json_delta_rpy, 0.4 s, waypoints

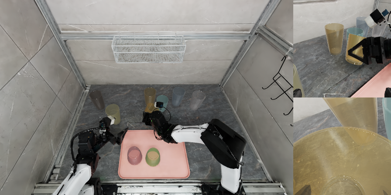R 404 42 95, 83 32 -45, 11 -90 -43, 76. L 285 205 177, 78 -61 -18, -61 -79 2, 92. Camera -46 64 800, 64 0 -77, 0 -100 0

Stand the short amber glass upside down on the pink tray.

{"right": {"position": {"x": -18.7, "y": -8.9, "z": 44.2}, "rotation": {"roll": 17.5, "pitch": 2.0, "yaw": 2.4}, "grip": 0.38}, "left": {"position": {"x": -1.6, "y": -64.5, "z": 9.6}, "rotation": {"roll": -3.7, "pitch": -2.3, "yaw": -12.7}}}
